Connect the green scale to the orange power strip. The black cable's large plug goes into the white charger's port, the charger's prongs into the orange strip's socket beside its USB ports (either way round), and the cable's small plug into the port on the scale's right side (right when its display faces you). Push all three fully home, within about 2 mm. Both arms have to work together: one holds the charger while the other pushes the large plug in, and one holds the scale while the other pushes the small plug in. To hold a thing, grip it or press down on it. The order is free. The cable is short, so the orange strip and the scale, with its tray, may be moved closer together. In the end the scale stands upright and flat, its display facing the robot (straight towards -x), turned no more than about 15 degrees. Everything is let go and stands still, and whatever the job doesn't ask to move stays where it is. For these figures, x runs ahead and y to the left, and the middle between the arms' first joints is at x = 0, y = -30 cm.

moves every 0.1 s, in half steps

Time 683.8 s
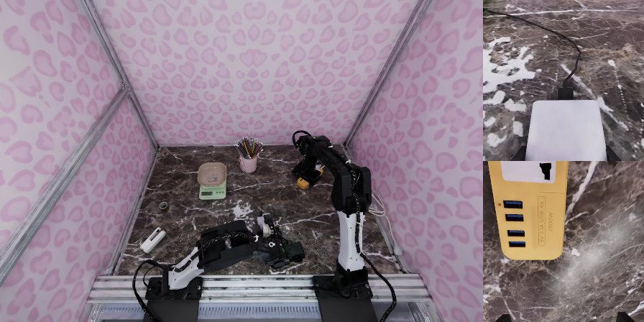C550 R574706382504600493567492427072 L525721339486547587599500516050

R555510609543514478500
R552508606540512479500
R549508603540512479500
R551508601540512479500
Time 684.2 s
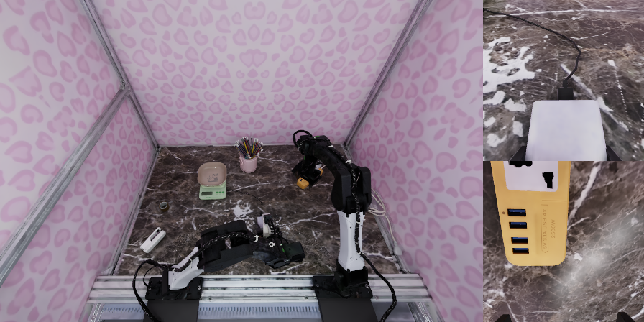C550 R575707383504600494566493426072 L525722339486547587599500516050

R550508598540510479500
R545504595538508479500
R534500585535506483500
R522496572530504487500
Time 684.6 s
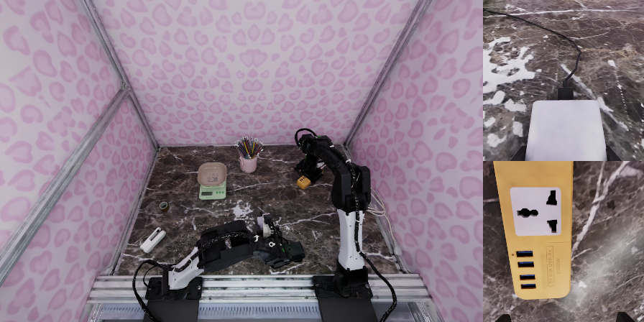C550 R579708389510600500563494423072 L525722339486547587599500516050

R513494557527502492500
R508494546522500493500
R503494535517500497500
R501496524513500499500
